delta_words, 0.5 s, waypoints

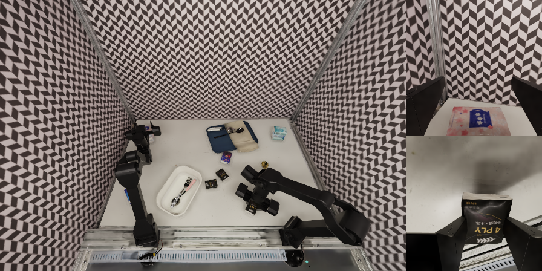R 225 830 237, -9 98 -16, 86 0 -51, 38. L -360 718 671, -22 -7 97, 98 0 22, 79. Camera 878, -1 78 63, 100 1 0

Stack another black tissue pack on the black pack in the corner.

R right 104 up 7 away 80 tipaway 2 cw 2 tipright 1 close 2 L right 0 open 1
